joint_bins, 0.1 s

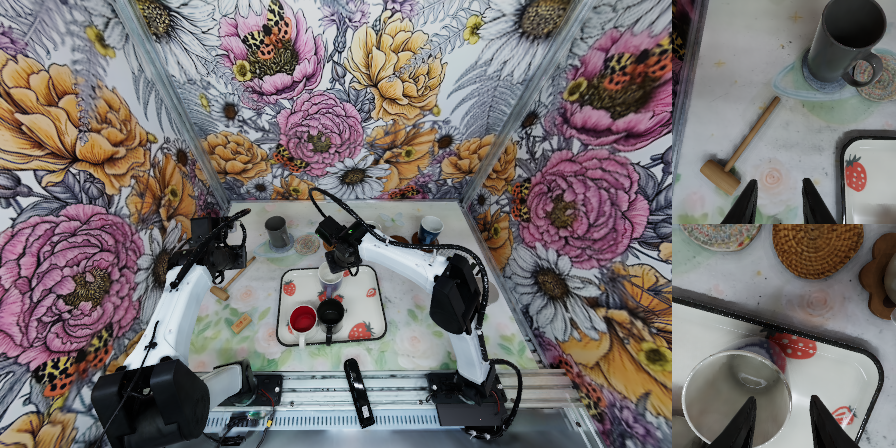R joints 48 123 109 -61 8 27, 334 36 111, 27 9 -96, 33 -94 1, 40. L joints 12 73 60 -44 4 6, 325 357 181, 56 4 -83, 8 -100 0, 32. Camera -65 58 794, 65 -1 -76, -1 -100 0

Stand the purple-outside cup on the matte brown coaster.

128 128 126 130 128 128 109 128 128 128 128 128 128 89
